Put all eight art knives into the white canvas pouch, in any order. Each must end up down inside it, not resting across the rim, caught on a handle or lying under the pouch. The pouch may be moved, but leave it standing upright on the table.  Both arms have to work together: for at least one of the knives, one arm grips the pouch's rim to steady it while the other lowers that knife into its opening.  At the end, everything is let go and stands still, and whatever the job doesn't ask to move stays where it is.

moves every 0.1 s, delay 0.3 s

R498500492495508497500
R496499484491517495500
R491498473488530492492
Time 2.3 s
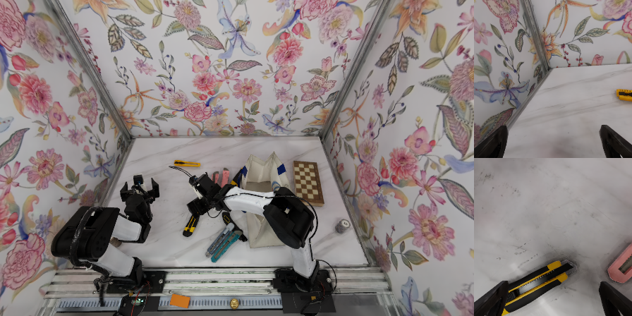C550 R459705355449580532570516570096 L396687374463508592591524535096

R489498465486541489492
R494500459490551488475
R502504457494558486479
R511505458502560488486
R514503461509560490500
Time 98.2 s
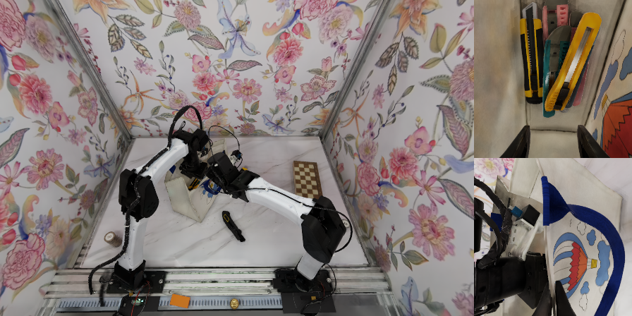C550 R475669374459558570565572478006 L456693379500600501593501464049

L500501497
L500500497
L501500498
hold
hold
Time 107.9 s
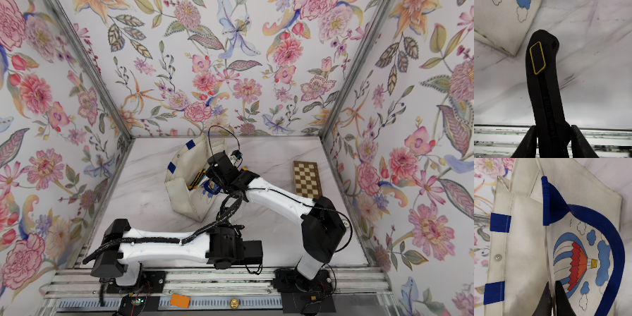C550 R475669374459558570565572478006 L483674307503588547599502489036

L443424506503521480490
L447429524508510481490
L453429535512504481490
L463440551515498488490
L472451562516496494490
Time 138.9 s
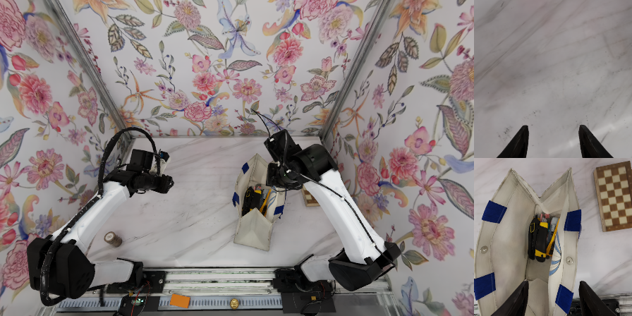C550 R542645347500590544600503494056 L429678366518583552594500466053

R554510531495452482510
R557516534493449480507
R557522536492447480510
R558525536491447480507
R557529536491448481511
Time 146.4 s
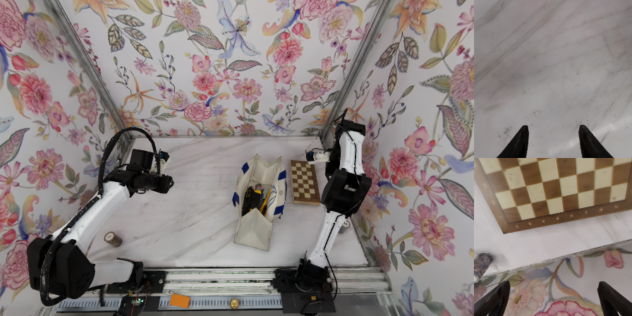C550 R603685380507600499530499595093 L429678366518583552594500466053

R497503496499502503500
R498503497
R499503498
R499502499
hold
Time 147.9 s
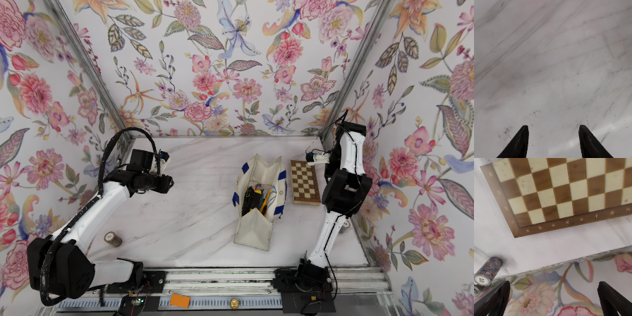C550 R601686379504600497533501594093 L429678366518583552594500466053

hold
hold
hold
hold
hold
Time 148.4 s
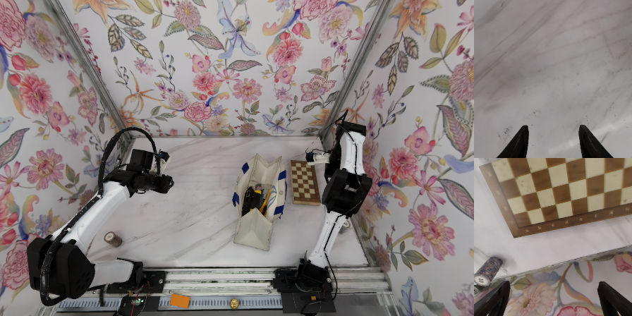C550 R602686379504600497533501594093 L429678366518583552594500466053

done
